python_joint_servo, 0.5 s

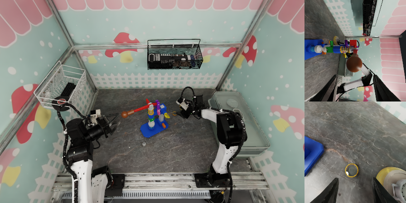R joints 6 112 66 -6 -32 -36, 456 -167 63, 47 57 -67, 80 -60 5, 56. L joints 17 38 43 -24 64 -70, 229 221 314, 67 -73 -12, 5 -12 99, 59. Camera -115 47 883, 63 -1 -78, -1 -100 0
right.servo_j([0.109, 1.950, 1.158, -0.108, -0.558, -0.625])
right.gripper.move(0.056)
left.servo_j([0.297, 0.659, 0.747, -0.414, 1.124, -1.225])
left.gripper.move(0.059)

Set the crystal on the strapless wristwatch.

right.servo_j([0.119, 1.970, 1.156, -0.142, -0.542, -0.610])
right.gripper.move(0.057)
left.servo_j([0.297, 0.659, 0.747, -0.412, 1.124, -1.227])
left.gripper.move(0.060)
